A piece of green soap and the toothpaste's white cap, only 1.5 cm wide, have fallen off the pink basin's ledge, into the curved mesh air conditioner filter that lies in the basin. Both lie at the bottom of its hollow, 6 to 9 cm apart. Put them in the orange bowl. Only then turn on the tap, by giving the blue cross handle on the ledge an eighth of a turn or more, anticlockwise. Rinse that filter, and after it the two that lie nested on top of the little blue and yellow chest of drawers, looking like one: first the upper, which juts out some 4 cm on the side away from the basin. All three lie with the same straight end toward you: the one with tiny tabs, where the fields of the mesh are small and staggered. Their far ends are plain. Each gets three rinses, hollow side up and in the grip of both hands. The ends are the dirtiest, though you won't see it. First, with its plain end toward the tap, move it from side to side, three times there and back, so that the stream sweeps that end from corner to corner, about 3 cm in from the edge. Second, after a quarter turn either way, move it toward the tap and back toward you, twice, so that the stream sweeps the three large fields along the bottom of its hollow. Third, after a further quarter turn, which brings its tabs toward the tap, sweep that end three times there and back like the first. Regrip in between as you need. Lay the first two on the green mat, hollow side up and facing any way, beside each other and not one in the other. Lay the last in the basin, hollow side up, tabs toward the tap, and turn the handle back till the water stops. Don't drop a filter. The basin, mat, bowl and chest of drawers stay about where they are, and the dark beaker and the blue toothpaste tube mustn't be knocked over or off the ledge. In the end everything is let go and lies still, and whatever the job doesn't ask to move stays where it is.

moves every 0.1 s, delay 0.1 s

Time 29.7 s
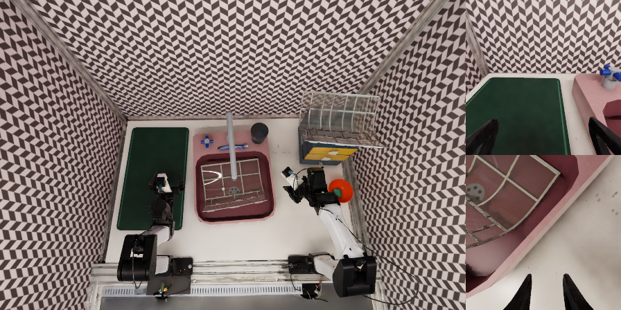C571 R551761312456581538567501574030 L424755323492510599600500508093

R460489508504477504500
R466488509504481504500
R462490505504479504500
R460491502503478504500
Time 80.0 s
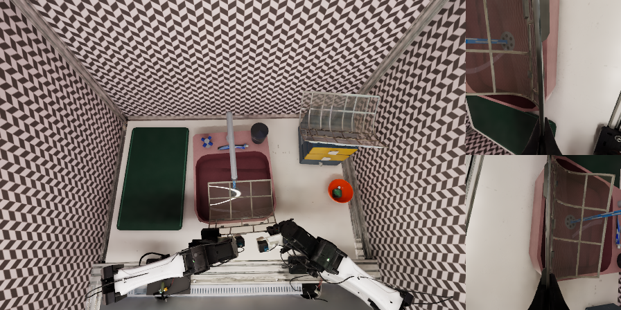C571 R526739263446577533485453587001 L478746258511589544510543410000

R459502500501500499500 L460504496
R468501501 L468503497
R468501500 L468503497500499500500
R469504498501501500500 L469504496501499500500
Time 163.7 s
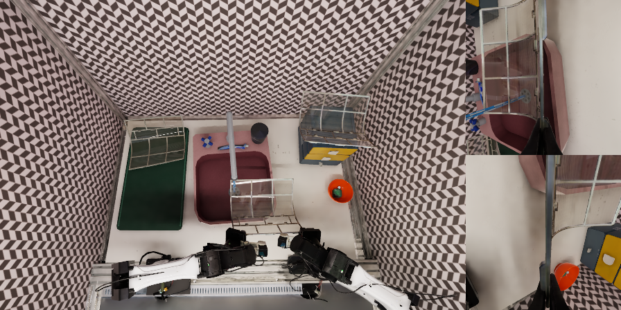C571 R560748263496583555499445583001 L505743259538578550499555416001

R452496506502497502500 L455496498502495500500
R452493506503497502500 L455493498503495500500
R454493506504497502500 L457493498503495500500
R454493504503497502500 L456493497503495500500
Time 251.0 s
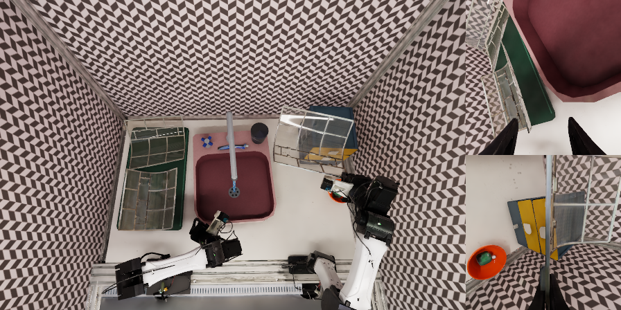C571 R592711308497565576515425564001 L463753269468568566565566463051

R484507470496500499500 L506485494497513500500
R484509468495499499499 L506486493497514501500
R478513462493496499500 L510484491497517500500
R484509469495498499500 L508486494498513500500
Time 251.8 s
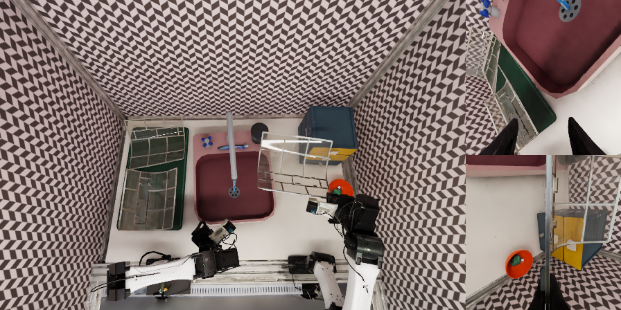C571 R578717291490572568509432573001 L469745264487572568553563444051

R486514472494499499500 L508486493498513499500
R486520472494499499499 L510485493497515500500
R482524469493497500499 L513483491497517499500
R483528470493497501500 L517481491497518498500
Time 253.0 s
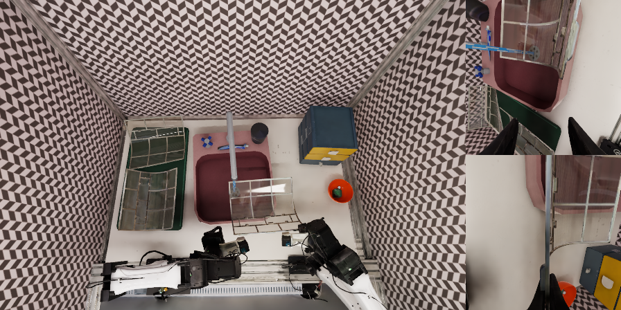C571 R558743266477586546493451587001 L485732257519579558520555419051

R496500502503502503499 L534491495497516496500
R498497504504503502500 L530495498498514496500
R500496504504502502500 L526497499498512496500
R500496504504502501500 L524497501499509495500
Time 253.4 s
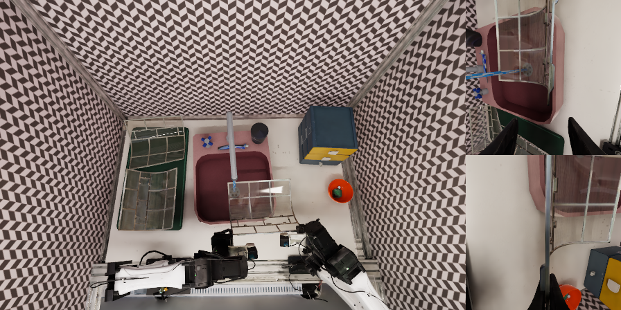C571 R557745265476586545495452588001 L493731255527581552507552415051

R501496504504501501500 L521495502499507494500
R501495504504501501500 L519496504499505494500
R500496503503501501499 L517498506500504494500
R500497502 L516499506500503494500
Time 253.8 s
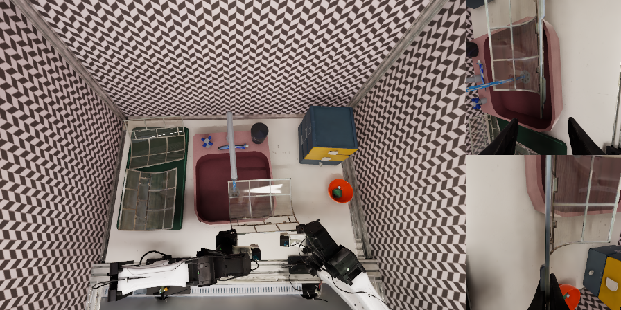C571 R557744265476585547496451587001 L497732255530582549502551414051

L515500506500502495500
L512501504500502496500
L510501504500501496500
L508500503500501496500
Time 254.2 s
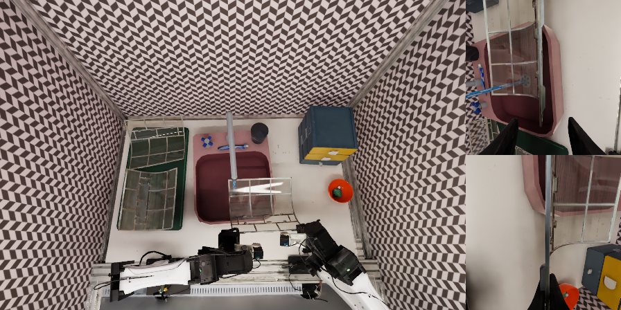C571 R557744266476584548496450586001 L499732256532582548501551414051

L507500503500501496500
L506500503500501496500
L506500502500501497500
L505500502
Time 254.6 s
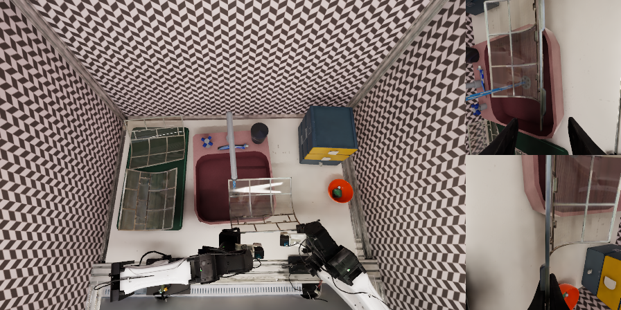C571 R557744266476584548496450586001 L500732256533581548501550414051

L503499501
hold
hold
hold
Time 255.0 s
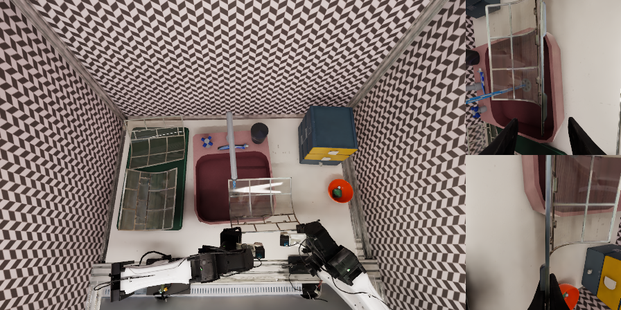C571 R557744266476584548496450586001 L501732257534581548502550414051

hold
L503509506500500499500
L507520512499500498500
L509523514
L512518512
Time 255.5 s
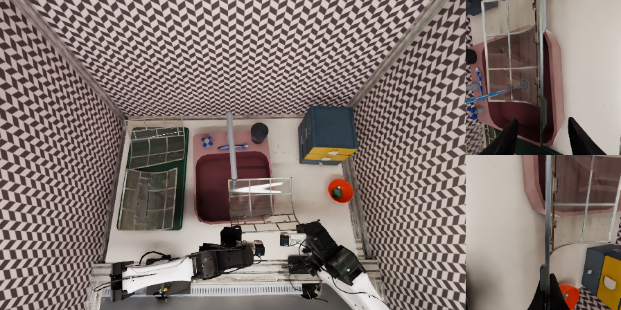C571 R557744266476584548496450586001 L501737259533581547502550413051

L513508506500502497500
L511504503
L507503501
L505503501
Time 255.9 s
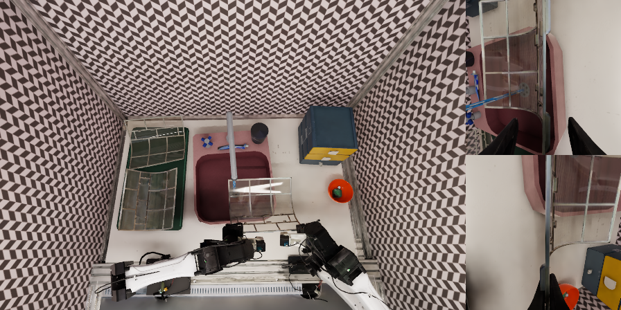C571 R557744266476584548496450586001 L503739261536581547503549413051

L503503501500500501460
L503504500500500501460
L502503500500500501468
L501501500500500500488
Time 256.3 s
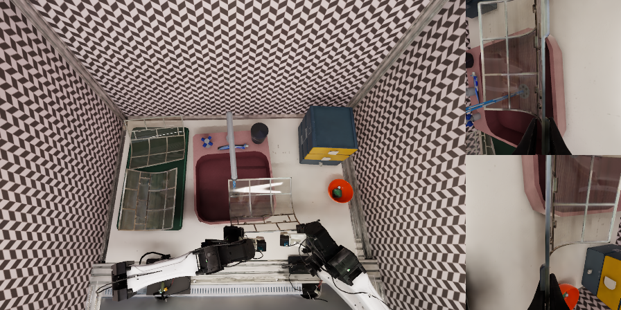C571 R557744266476584548496450586001 L504740261536581547502549413007

hold
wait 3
R505500500501500500500 L505500500
R510501500502500501500 L510500500501499500500
R494501501502498501500 L495500499501498500500
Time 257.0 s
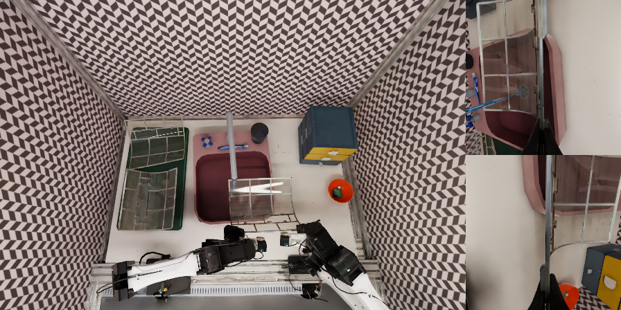C571 R558744266476584548497449586001 L505740261536581547501550413001

R473502502501496501500 L475499498501496501500
R456502504500496502500 L457500496500495502500
R449502505500496502500 L450499495500494501500
R450500505501497502500 L452498496501495501500
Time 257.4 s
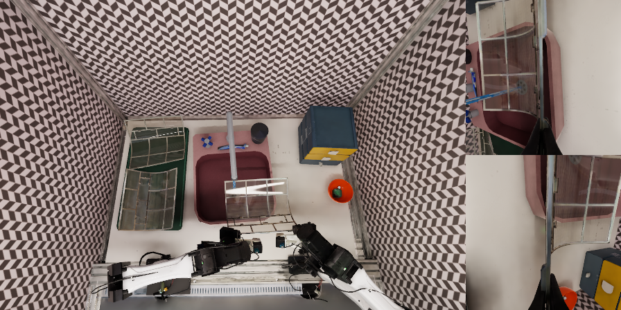C571 R551744265476584548493449586000 L498741260535581547503549413001

R453499504502497502500 L454497497502495501500
R453499503502497502500 L454497496502495501500
R453499502502497502500 L454498494502495501500
R453499501502497502500 L454498494501495501500
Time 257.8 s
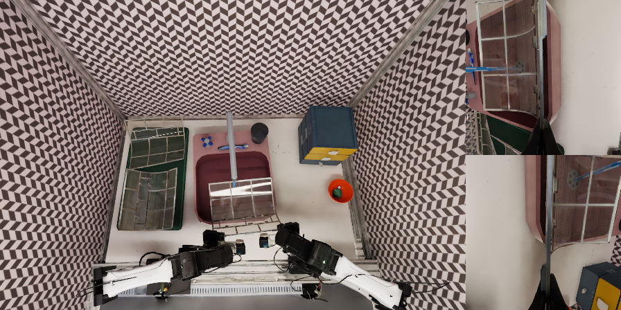C571 R537744266473584547490449586000 L484741258533581549507549413001

R453499499501497502500 L454498492501495501500
R453500498501496501500 L454498491501495501500
R455500497501496501500 L456498491501495500500
R454501496502496501500 L455499490502494500500
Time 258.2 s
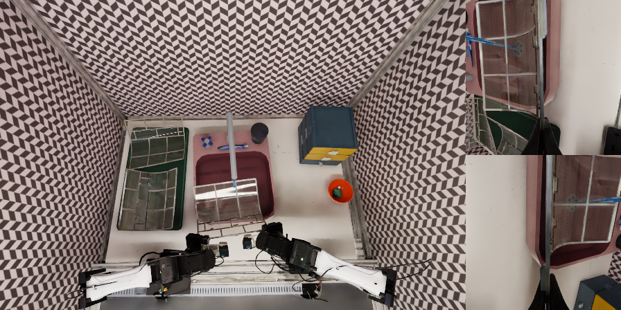C571 R522744265472585545487450586000 L470741255531581550510549414001

R454501495502496501500 L455499488501494501500
R455501494501496501500 L455499488501494501500
R483501499 L483498498501496500500
R513502504501500500500 L511497508501499499500
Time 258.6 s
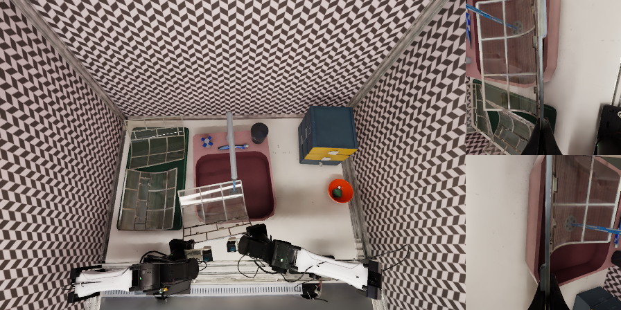C571 R509744263470584544484450585001 L457741251528581551514550414001

R533502507501502500500 L532497513
R543502506501502500500 L542497515501503499500
R546502506501503500500 L545496515501504499500
R543503506501503500500 L542496514501504499500
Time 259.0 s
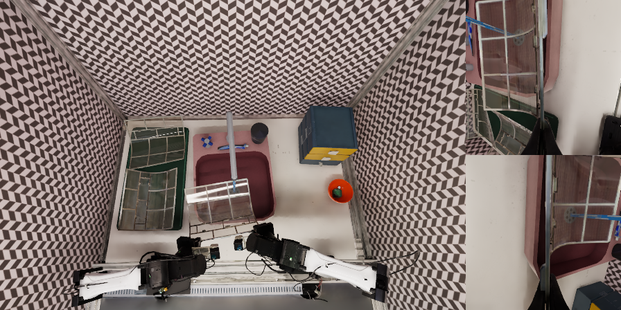C571 R518744265471584546486449585001 L466741254530581551512550414001

R542503504500503500500 L541496513501504499500
R542503503500503500500 L541496511500503499500
R540503502 L540496511500503499500
R541504501500502501500 L541496510500503499500
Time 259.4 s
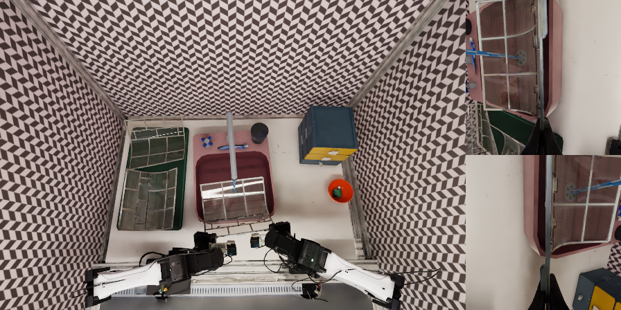C571 R533744266473584547489449585001 L480741257532580551509551414001

R541504501500502501500 L541497509500504500500
R538504500500502501500 L539498508500503500500
R539504499499502501500 L540497507500503500500
R538504498499502501500 L539497506499503500500
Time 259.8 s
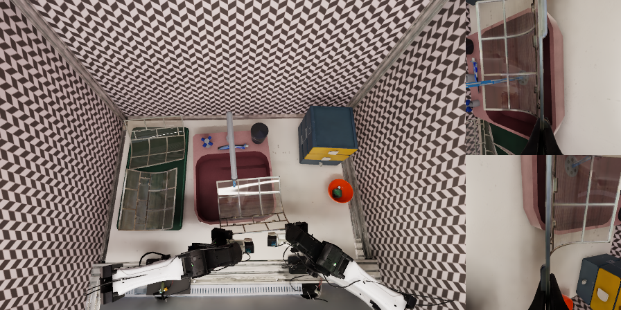C571 R548744266476584549493448585000 L495741260534580549505551414001

R538504497499502501500 L539497505499503501500
R508505498499499501500 L510498500499501501500
R478505499499496502500 L480499497499498501500
R455505502499494502500 L457500494499495502500
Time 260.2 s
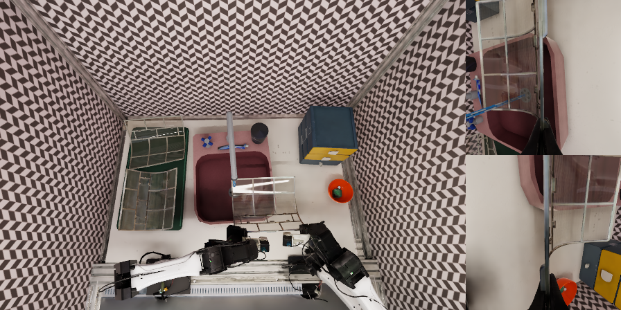C571 R559743266478583551497447585000 L506741261537580548502551414001

R449504504499495503500 L450500494499495501500
R450502504500497503500 L451498495500495501500
R452499503501497502500 L454497495501496500500
R453498502501497502500 L454496494501496500500
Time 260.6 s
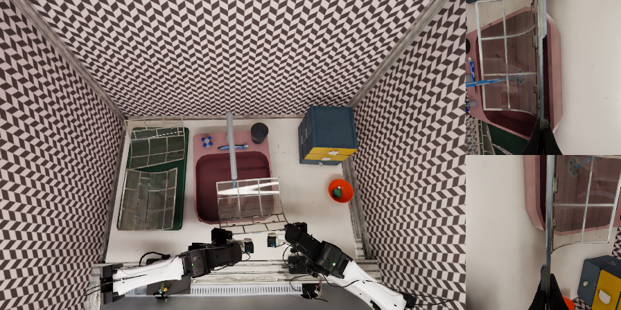C571 R544745266475584548492449586000 L491741259533581548506549413001

R453498501501497502500 L454497493501496500500
R454499500501497502500 L455497493501496501500
R453500498501496502500 L455497491501496501500
R454501498501496501500 L456497491501496501500
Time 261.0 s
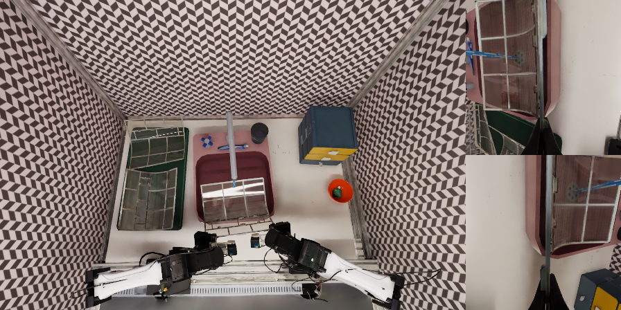C571 R529744265473585546489450586000 L477741256531581549509549413001

R457501497501496501500 L458498491501495500500
R469501498501497501500 L469498494501496500500
R474502498502497501500 L475498494502496500500
R478501498 L478498495501496499500
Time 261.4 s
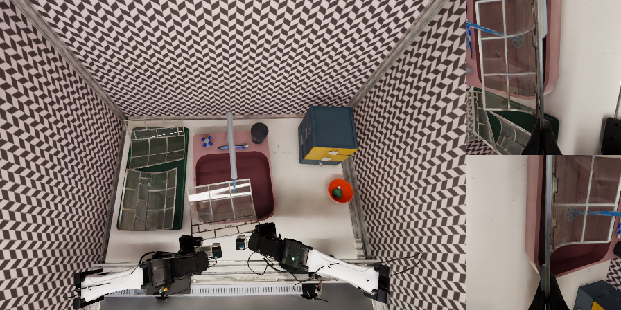C571 R517745264470584545486450585001 L465741254529581551511549414001

R478501497 L478498495501496499500
R479501498501498500500 L479498496501497500500
R482501499 L482498496501497499500
R486501500 L486497497501497498500
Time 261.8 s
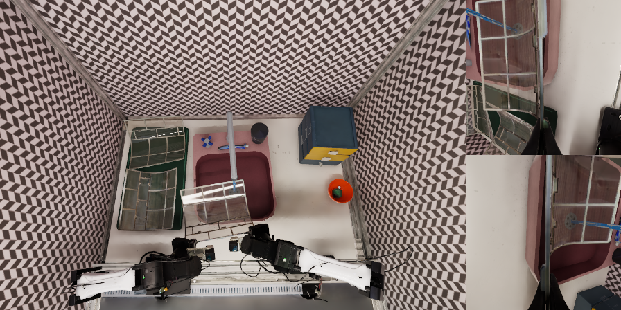C571 R511745263470584545485449585001 L459741252528581551513550414001

R487501500501498500500 L487497498501497499500
R488501500 L488497498501497499500
R488501500 L488497498501497499500
R488501500 L487497499501497499500
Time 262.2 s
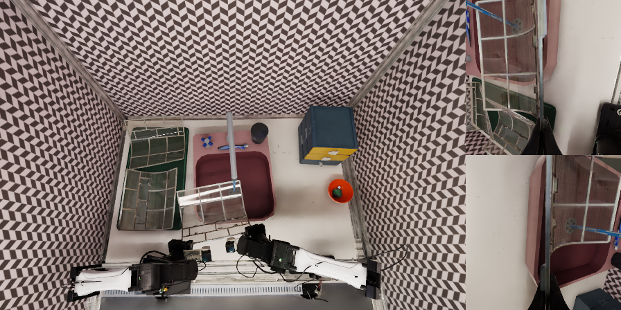C571 R508744263469584544484450585001 L456741250528581551514550414001

R491502500 L490497500
R493502501 L492497501
R495502501 L494497502
R496501502 L495497502
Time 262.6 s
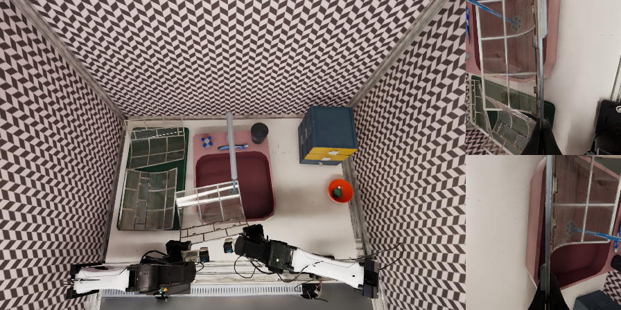C571 R507745262469584544483450585001 L455741250528581551515549414001

R496501502 L495497502
R496501502 L495497501
R496501501 L496497502
R498501501 L497497502
L499497502
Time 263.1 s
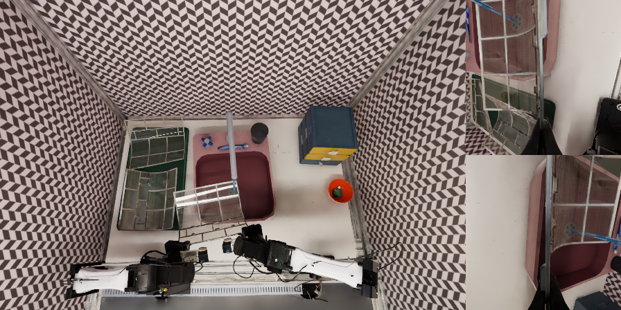C571 R505745263468584544483449585001 L454741250527581552514550414001

L501497501
L501497501
L501497501
L501497501
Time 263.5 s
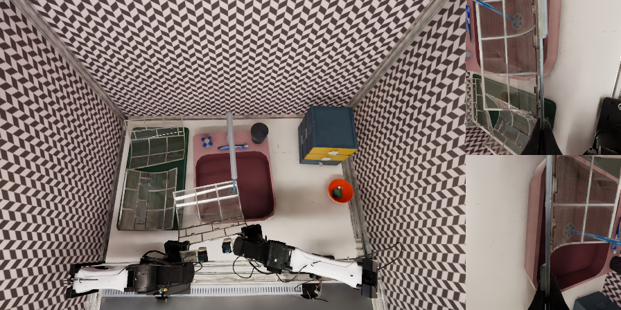C571 R505745263468584545484449584001 L453741250527581552515550415001

L501497501
L501498501
L501498500
L501498500
L501498500
L501498500
R502501500 L502498500
R502501500 L502499500
R502501500 L502499500
R502501500 L502499500
R502501500 L502499501
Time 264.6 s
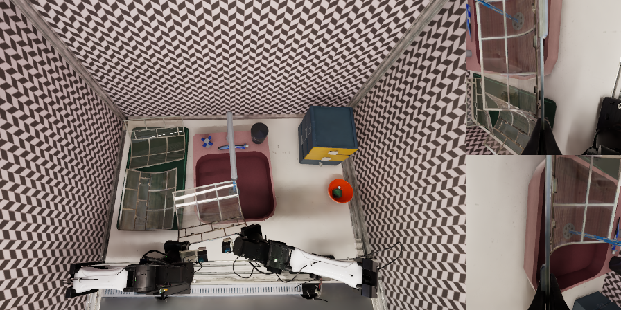C571 R505745263468583545484448584001 L453741250527581552515550415001

R502501500 L502499501
R517501503 L516499506501502499500
R532501505500502499500 L530498511501503499500
R544502506500503499500 L542499514501504499500
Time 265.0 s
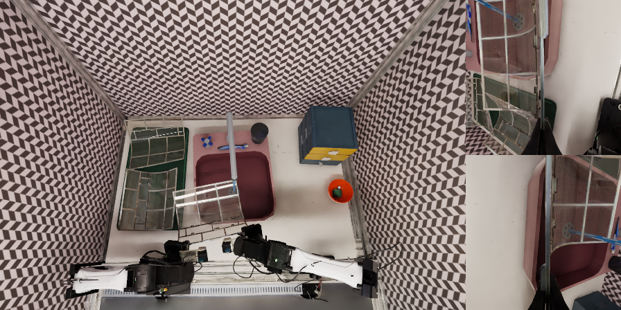C571 R506744263468583546484448584001 L454741251527581553515550415001

R550503504499503498500 L549500514500506499500
R550505503498503498500 L549501513500506499500
R548506502498503498500 L547501512500506500500
R547507501497503499500 L547502511499506500500
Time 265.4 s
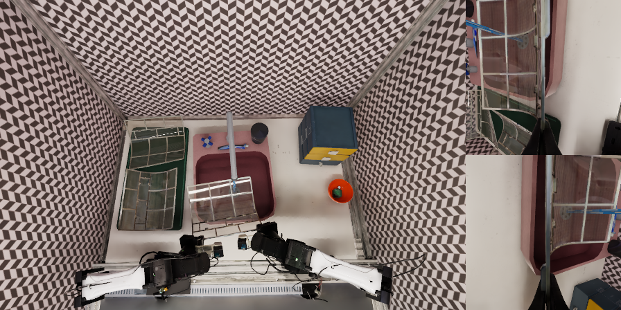C571 R521743266470582548487446583000 L468740255529580553513551415000

R548507500497503499500 L547502510499507500500
R546508499497503498500 L545504509499507500500
R545508498497503498500 L545505508499507500500
R545507497497503499500 L545505507499507501500
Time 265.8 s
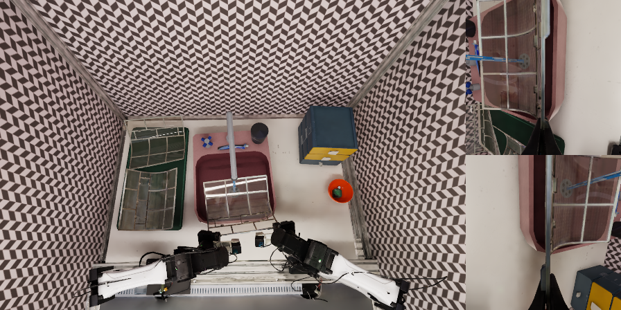C571 R536743267472582550490446584000 L483739259531580552510552415000

R545508496497503499500 L545504506499507501500
R545508494497503499500 L545504505499507501500
R544508493496503499500 L544505503498506501500
R543508493496502500500 L543505502498506501500
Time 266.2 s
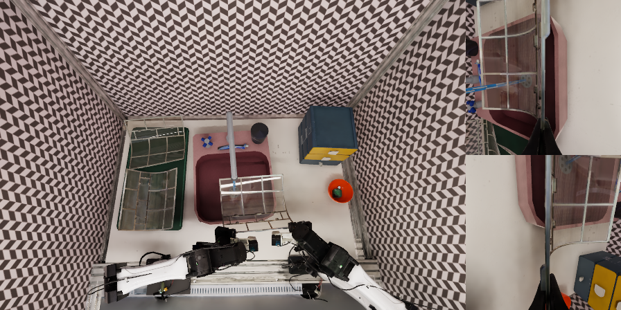C571 R551742268474582552495445584000 L498739261534579551506552415000

R512508493496499500500 L513506498498504501500
R481509494496496500500 L483507494498501502500
R459508496497495501500 L460507491498499502500
R453507498496497502500 L453507491498498502500
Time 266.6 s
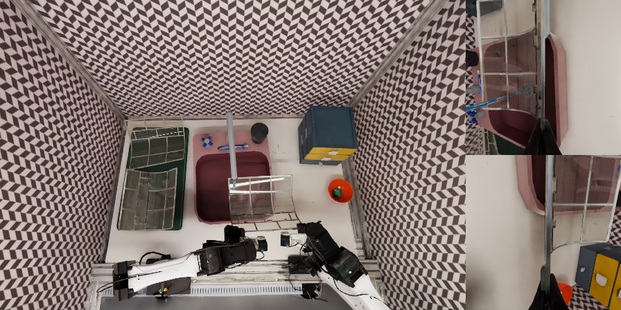C571 R555742267476582552494445584000 L502739261535580550505552414000

R454505498497498502500 L455506492499498501500
R456503499498498501500 L457504494500498500500
R456502498499498501500 L457504493500498500500
R456502497499497501500 L457504492500497500500
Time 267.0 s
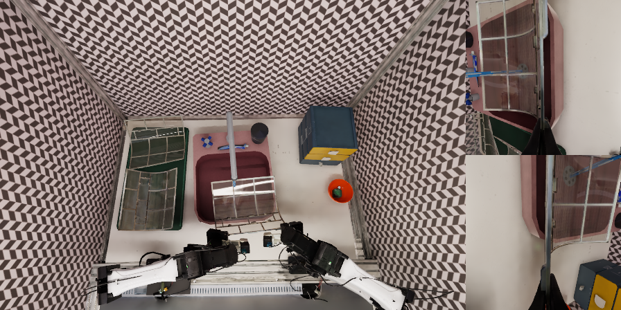C571 R540744267473583549491447584000 L487740259532581550507550414000

R458502496499497501500 L458504491
R457502495498497501500 L458504490500497500500
R457503494498497500500 L458504489500497500500
R459504493498497500500 L460504488500497500500
